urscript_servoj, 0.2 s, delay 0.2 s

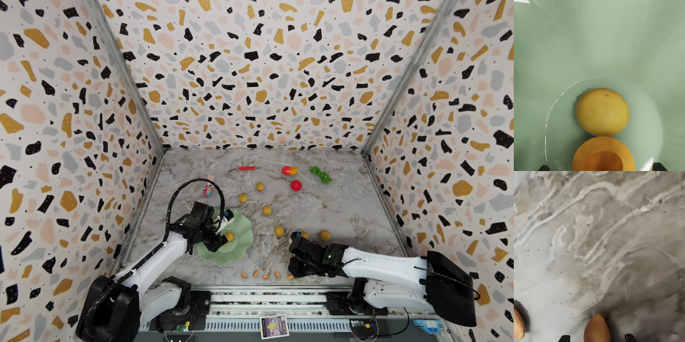R joints 62 68 29 -30 -1 47, 111 -97 25, 17 32 -93, 27 -92 -27, 30. L joints -19 63 33 -35 13 27, 215 188 67, 33 -36 -87, -75 -66 -1, 57. Camera -137 54 876, 65 -1 -76, 0 -100 1
servoj([1.0749, 1.1851, 0.5030, -0.5185, -0.0224, 0.8283]) # right
rq_move(173) # right
servoj([-0.3350, 1.0976, 0.5674, -0.6053, 0.2308, 0.4625]) # left
rq_move(96) # left

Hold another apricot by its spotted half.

servoj([1.0783, 1.1900, 0.5013, -0.5116, -0.0001, 0.8380]) # right
rq_move(172) # right
servoj([-0.3293, 1.0959, 0.5635, -0.6135, 0.2365, 0.4577]) # left
rq_move(94) # left
